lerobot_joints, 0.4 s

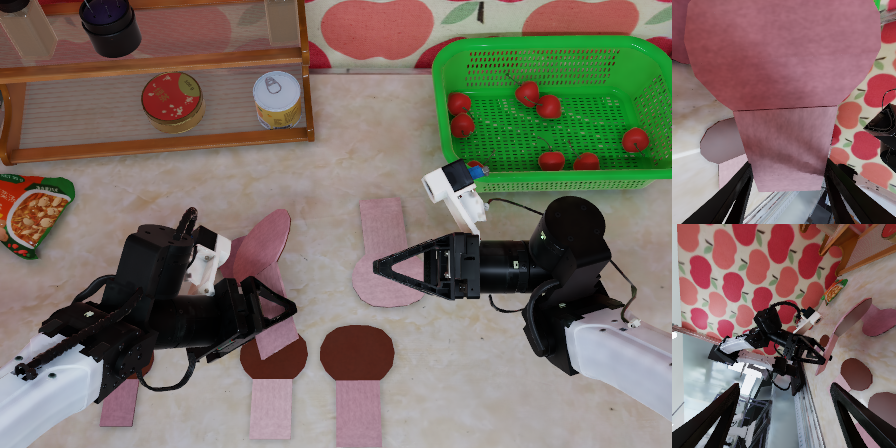R joints 16 91 37 53 -74 65, 282 -55 228, 1 100 -1, 41 -1 -91, 93. L joints -24 79 40 -13 32 -50, 267 85 112, 26 -70 -67, 12 -66 74, 68. Camera 0 1 848, 48 0 -88, -1 -100 0
{"right_j1.pos": 15.5, "right_j2.pos": 90.9, "right_j3.pos": 37.1, "right_j4.pos": 53.2, "right_j5.pos": -73.7, "right_j6.pos": 64.8, "right_grip.pos": 100, "left_j1.pos": -24.5, "left_j2.pos": 78.7, "left_j3.pos": 40.4, "left_j4.pos": -13.0, "left_j5.pos": 31.5, "left_j6.pos": -50.3, "left_grip.pos": 73}

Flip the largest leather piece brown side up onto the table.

{"right_j1.pos": 15.5, "right_j2.pos": 90.9, "right_j3.pos": 37.1, "right_j4.pos": 53.2, "right_j5.pos": -73.7, "right_j6.pos": 64.8, "right_grip.pos": 99, "left_j1.pos": -27.5, "left_j2.pos": 86.0, "left_j3.pos": 28.7, "left_j4.pos": 49.3, "left_j5.pos": 58.1, "left_j6.pos": -63.4, "left_grip.pos": 62}
